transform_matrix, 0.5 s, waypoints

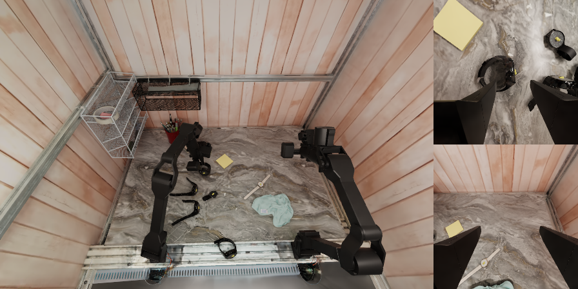R 352 -299 292, 78 3 -63, 1 -100 -3, 86. L 398 131 89, -17 -24 -96, -97 21 12, 47. Camera -112 57 892, 63 -1 -78, -2 -100 0
right matrix: 0.629 0.014 0.777 0.352 -0.012 -1.000 0.028 -0.299 0.777 -0.027 -0.628 0.292; gripper: 0.086
left matrix: -0.170 -0.971 -0.170 0.398 -0.948 0.208 -0.239 0.131 0.268 0.121 -0.956 0.089; gripper: 0.047

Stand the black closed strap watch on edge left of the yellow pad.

left matrix: -0.119 -0.980 -0.158 0.391 -0.954 0.157 -0.255 0.115 0.275 0.120 -0.954 0.039; gripper: 0.045
